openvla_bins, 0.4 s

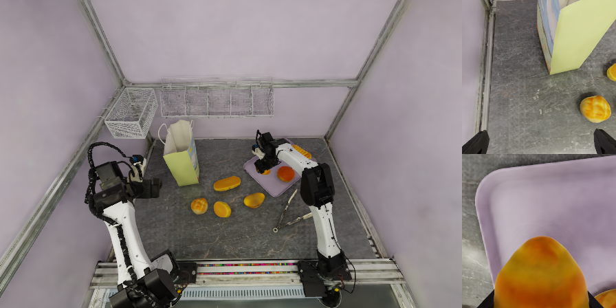R 172 79 1022, -12 46 88, 84 -42 34, 59. L -324 116 727, 2 -4 100, 100 3 -2, 96. Camera 900, 0 -64 -77

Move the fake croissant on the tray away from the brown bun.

128 128 129 128 128 128 142 128 128 128 128 128 128 255
